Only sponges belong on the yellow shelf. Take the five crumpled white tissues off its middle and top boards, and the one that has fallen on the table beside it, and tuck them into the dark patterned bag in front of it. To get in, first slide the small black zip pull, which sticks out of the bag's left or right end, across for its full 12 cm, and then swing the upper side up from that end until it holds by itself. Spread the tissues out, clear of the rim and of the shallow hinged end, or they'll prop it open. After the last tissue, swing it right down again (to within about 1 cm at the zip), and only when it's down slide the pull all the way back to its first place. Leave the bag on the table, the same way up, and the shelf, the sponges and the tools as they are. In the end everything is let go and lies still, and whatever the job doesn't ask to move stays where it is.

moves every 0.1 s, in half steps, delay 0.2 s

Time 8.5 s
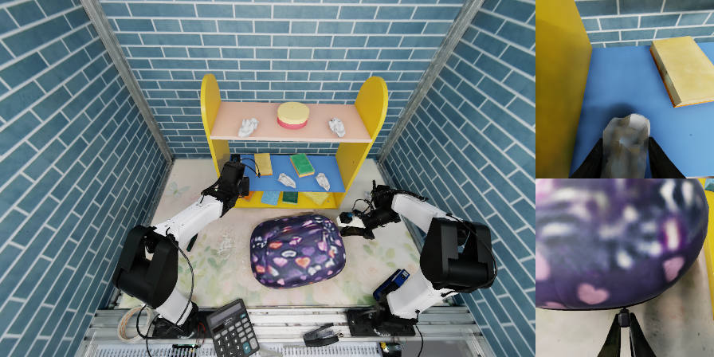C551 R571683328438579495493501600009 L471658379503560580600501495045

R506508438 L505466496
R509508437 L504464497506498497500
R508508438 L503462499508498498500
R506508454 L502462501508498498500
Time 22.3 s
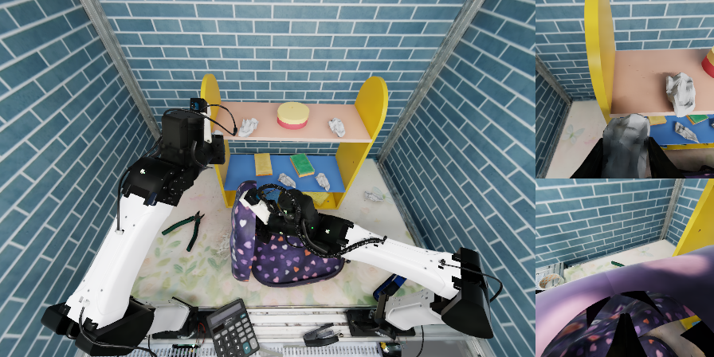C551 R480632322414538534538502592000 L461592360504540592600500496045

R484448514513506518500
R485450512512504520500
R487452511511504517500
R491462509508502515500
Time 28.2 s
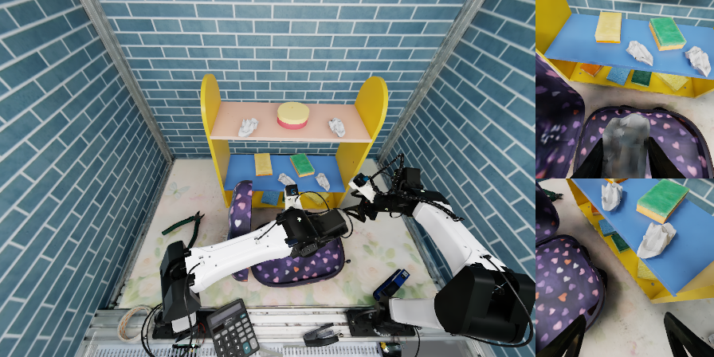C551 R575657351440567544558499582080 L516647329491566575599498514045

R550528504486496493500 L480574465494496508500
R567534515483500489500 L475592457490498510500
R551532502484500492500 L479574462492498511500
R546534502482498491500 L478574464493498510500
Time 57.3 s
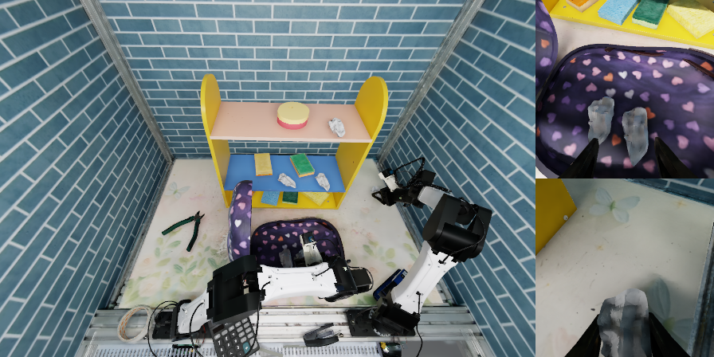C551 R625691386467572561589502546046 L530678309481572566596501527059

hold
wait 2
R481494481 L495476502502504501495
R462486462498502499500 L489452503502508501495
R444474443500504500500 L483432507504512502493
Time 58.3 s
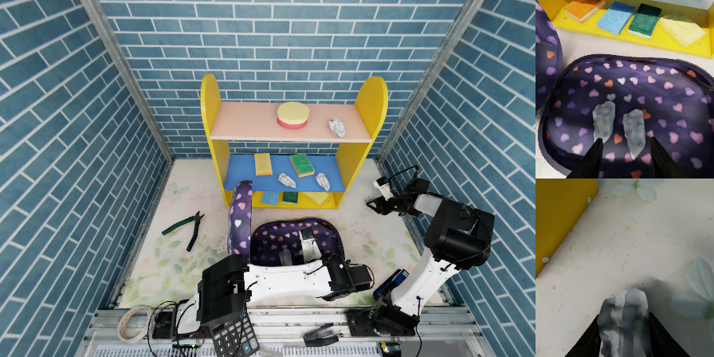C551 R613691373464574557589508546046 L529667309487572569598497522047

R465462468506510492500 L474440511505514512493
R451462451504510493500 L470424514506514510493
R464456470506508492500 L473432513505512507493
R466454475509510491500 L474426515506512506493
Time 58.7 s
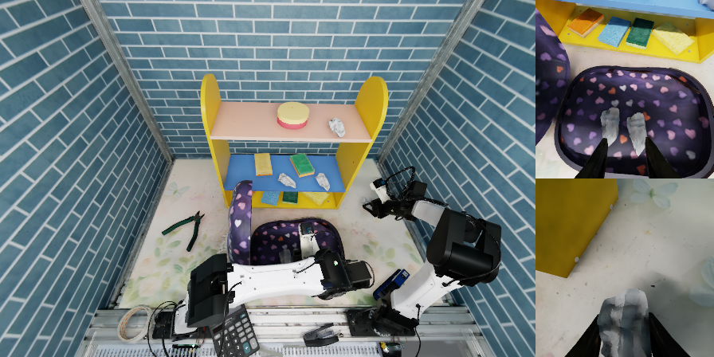C551 R605688366465574558589508544046 L526659310490570571599499515037

R461462470507510490500 L475422516506514506493
R446466456505510491500 L474410515507516504493
R461464470506510492500 L481422515508512502493
R464464474506512492500 L478418516508514502493
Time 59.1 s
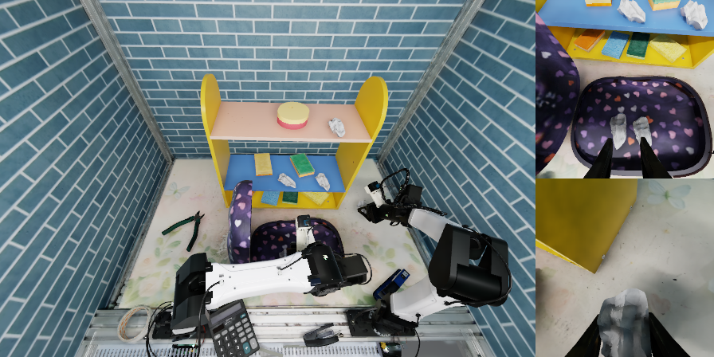C551 R596684359467574558590506543046 L522649311493569572600501509027

R460470472506514494500 L477418517507514504493
R444472461504512493500 L473412517507516504493
R459472474506512494500 L478424516508514502493
R461472479506514494500 L475422514509514500493
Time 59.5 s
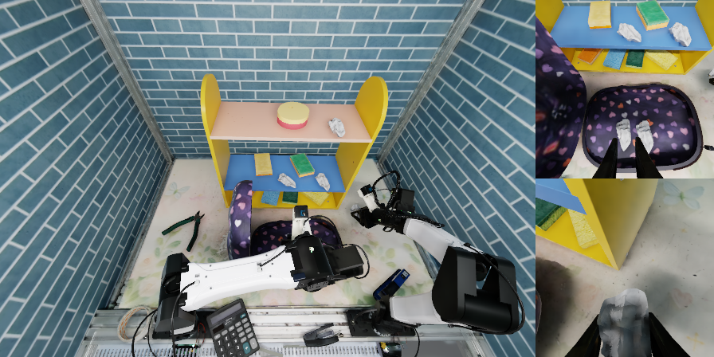C551 R587681353468574559590505543046 L518638313497567575600501503017

R456480477503516495500 L474422515508516502495
R440482468503514495500 L472412519508518502495
R460480477505514496500 L478426516509514500495
R464482483505518496500 L472426515509516500495
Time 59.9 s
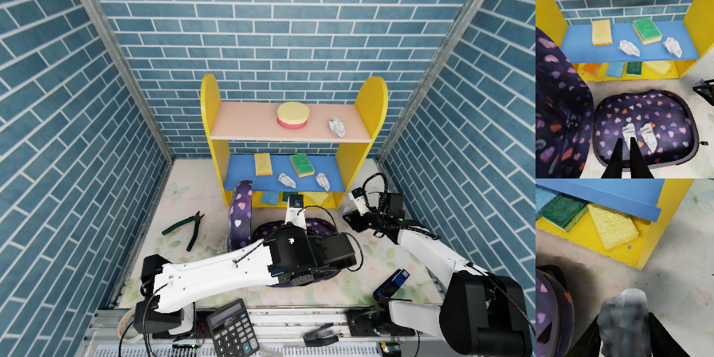C551 R576678348469575559590504543046 L514628314502564577600501496006

R457488484503520495500 L469428515508518502500
R438490476503518495500 L463418519509520500500
R458486485505518496500 L475430514506518497500
R466488491507522495500 L473434513507520495506
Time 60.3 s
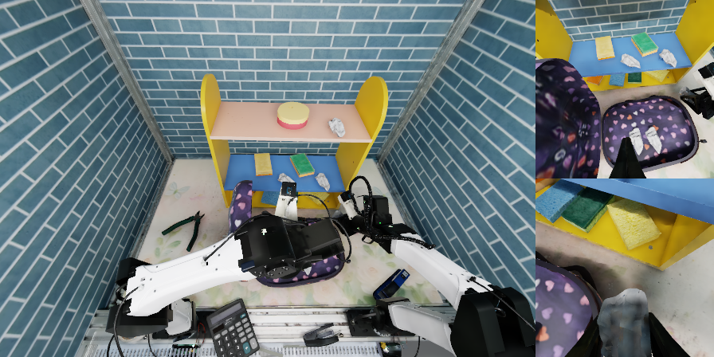C551 R564678344470576558591504542046 L507617316507561579599503489000

R461490493509522496500 L472440515505524496500
R443494488509520496500 L465438520506526494500
R457492495510518498500 L479450514506524494500
R461496504510522498500 L477460513506528494500
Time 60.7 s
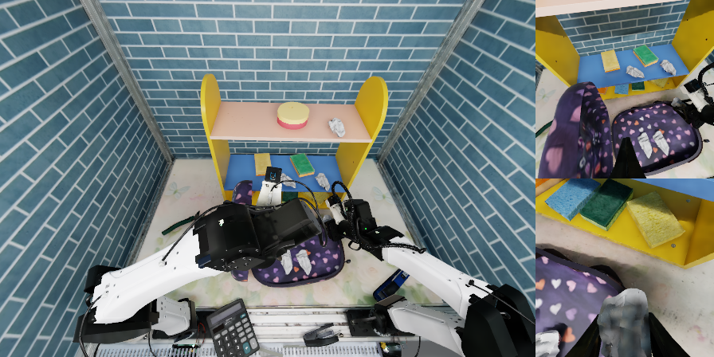C551 R552679338472577557591503541046 L496606319513557581598503482000

R454496510512522499500 L475470516505532496500
R434494508513520500500 L465472524507534495500
R447480515517518502500 L483468516507532490500
R446470526522522505500 L487470516511536488500
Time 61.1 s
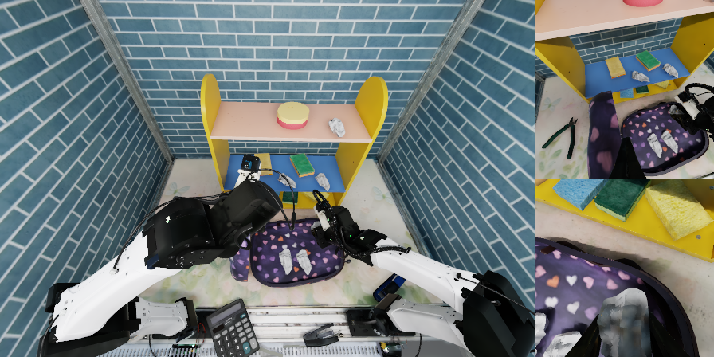C551 R544684334476580555592501539046 L487603321518557580597504475000

R438468528523522508500 L487480520511540488500
R421478521521520507500 L471490530513540489500
R439476522519518508500 L494478520514540487500
R442476524520520509500 L503480520519546485500
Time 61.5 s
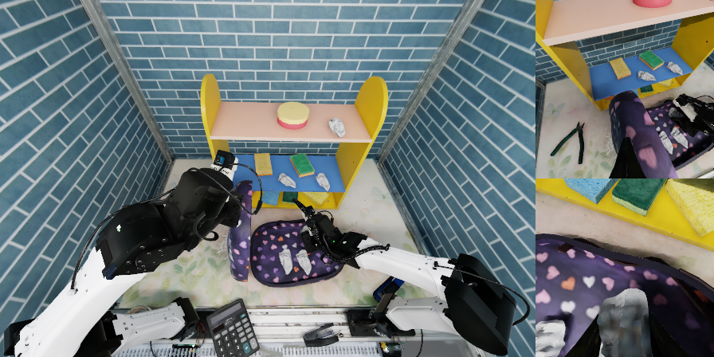C551 R534687332479580556593499536046 L474604324524557579595503469000

R439478525520520509500 L507490526520552483500
R426484520521518507500 L486506535521550486500
R432492518519516508500 L498508533525558484500
R444494520519516508500 L515508531532566483500
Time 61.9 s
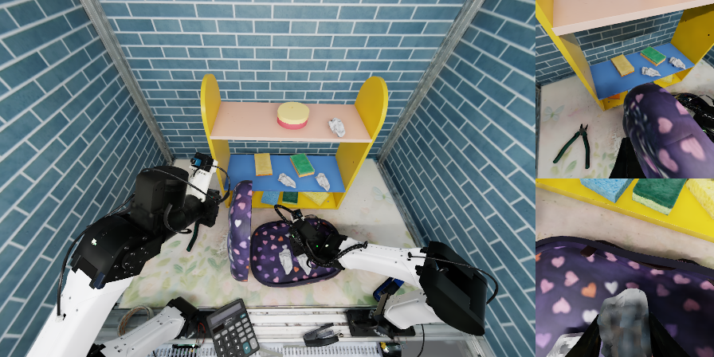C551 R523691330481580557594498534046 L462611327533556576592499461000

R460490524519516508500 L529500527532562483500
R466492525519514508500 L533502527535560485500
R471494525520514509500 L534504529538558484500
R475498525519512508500 L527514530537552486500
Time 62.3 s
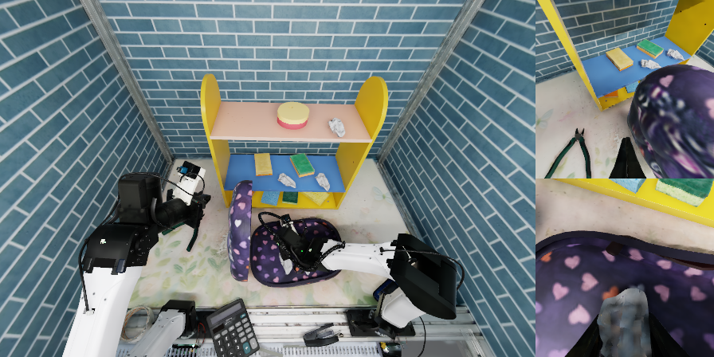C551 R518695330483580558595497531046 L460620330548553570584494447000

R480500525519510508500 L528512528536546487500
R485486524518508509514 L529498527535542489500
R491482520515508506512 L527494526534536491500
R499460511514508503508 L522486523532530492500
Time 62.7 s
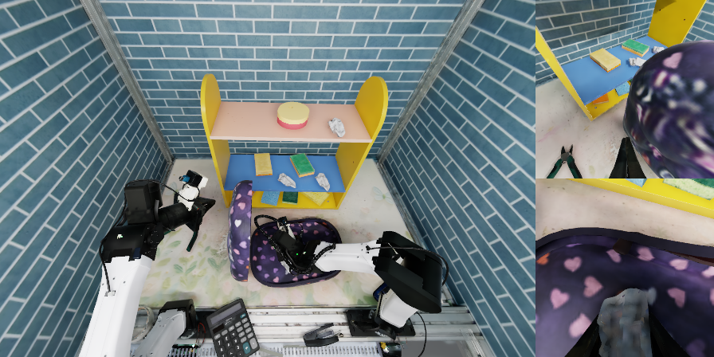C551 R515698331482577561596499530054 L461631333562546563574492433000

R502440508512508502500 L519484519527526492500
R511412508514508503505 L517474516524522493500
R516382513516510504505 L514470512523518494500
R516364517520510506500 L513470509521516495500
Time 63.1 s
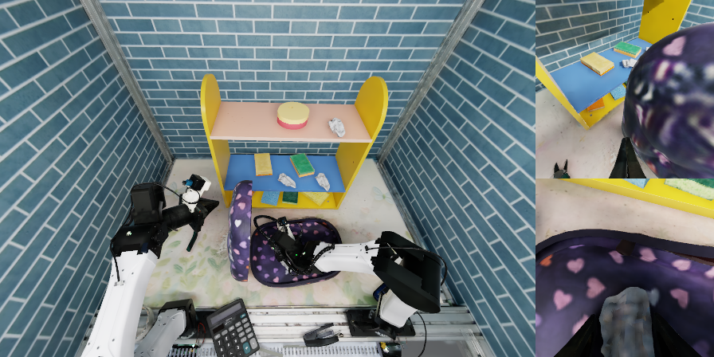C551 R515697330483578560596498529059 L462633334567542561570493429000

R513394518519510503500 L511472508519514494500
R527406521518510500508 L511472508516512495500
R539410525517512498508 L510474507516512495500
R543390530519512499505 L510476507514512496500
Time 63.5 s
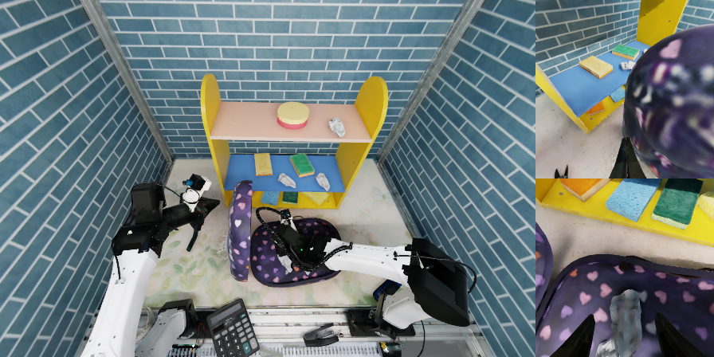C551 R516683330480575563596501529066 L462632335568540561568495427000

R532392533521512502500 L506482506511508497500
R537390538522512501507 L505486503508506498500
R544396537522512498507 L502488501505502498500
R551388541523514499500 L500494500
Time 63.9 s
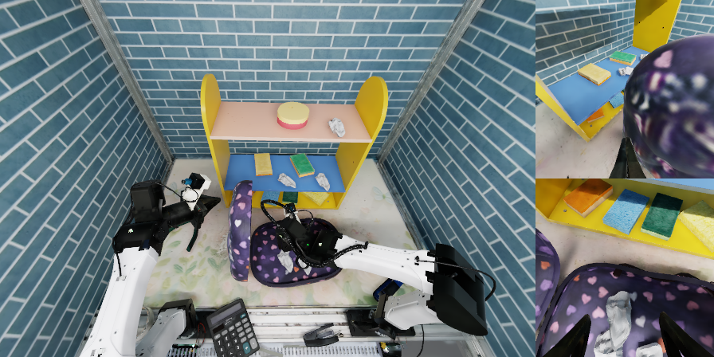C551 R519671332481573565596501527075 L463630336572536560565498424000

R544396537522512501500
R545392535524512501500
R547392536522512501500
R552384539523514499500
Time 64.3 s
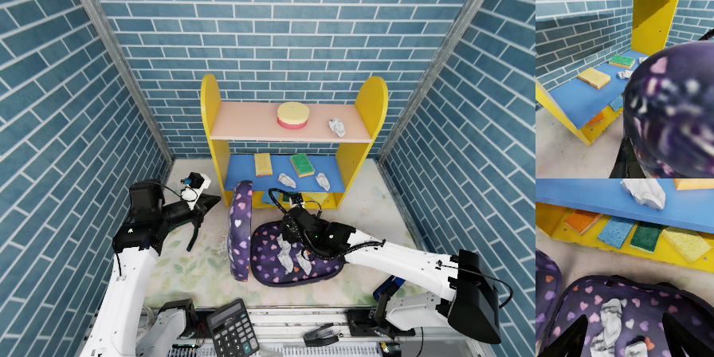C551 R523662336482571569597501524077 L463629336572535560564499423000

R545394535522512501500
R546394533522512501500
R550394533523512499500
R553382537523512499500
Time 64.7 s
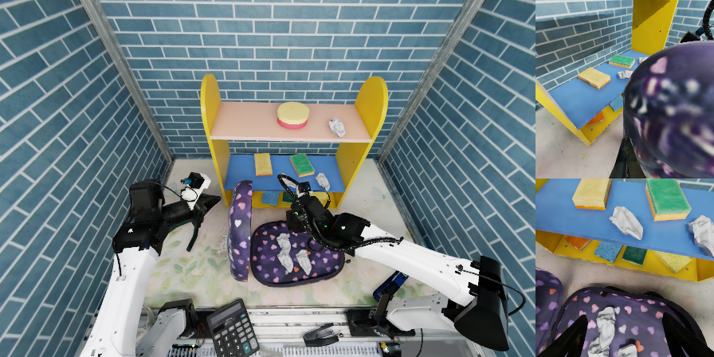C551 R527652340483567572598501522077 L463629336572535560564499423000

R545394531522512501500
R548392530522512501500
R550394529522512501500
R556384536522512501500
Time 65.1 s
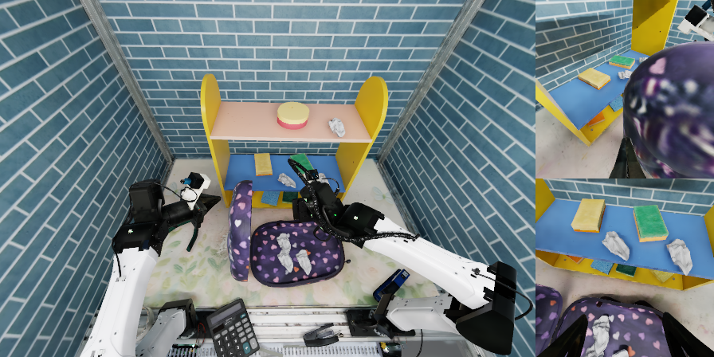C551 R532640345485564576598500519077 L463629336572535560564499423000

R548396530522510501500
R544396528522510501500
R544398528521508500500
R548386534521510502500
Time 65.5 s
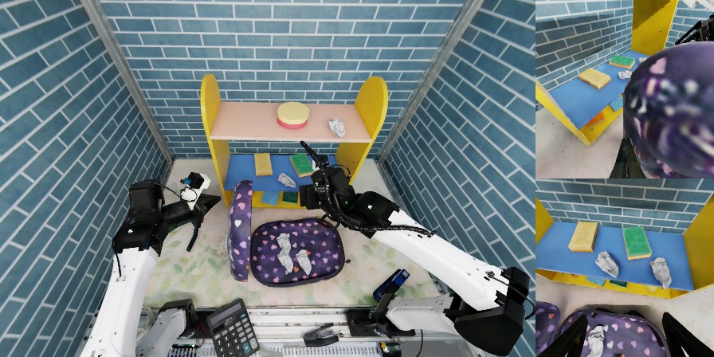C551 R536630349487559579599499516077 L463629336572535560565499424000

R540404530520508501500
R536414530516506499500
R534422534513506498500
R538408543514508499500
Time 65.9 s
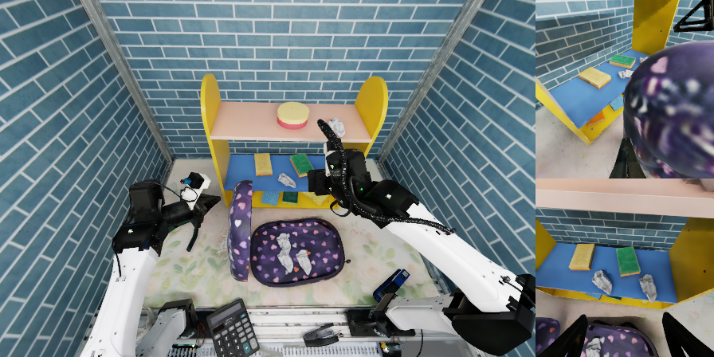C551 R541617354488554584599500514077 L463629336572535560565499424000

R534418534516508499500
R535418532516506499500
R535418537515506497500
R536410544517506498500
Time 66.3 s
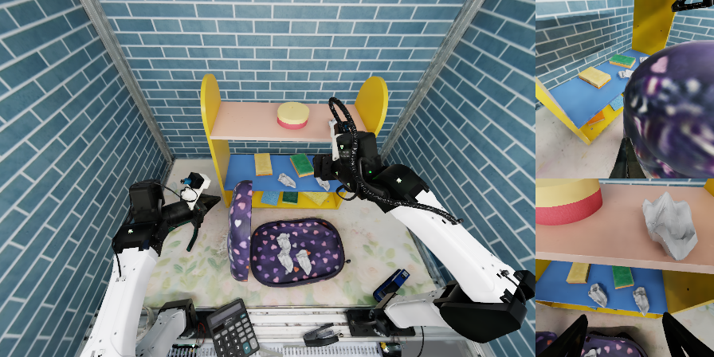C551 R545608360490551586599500512077 L463629336572535560565498424000

R532422533516506499500
R528432524514506499500
R525440520513506498500
R525440522514506499500
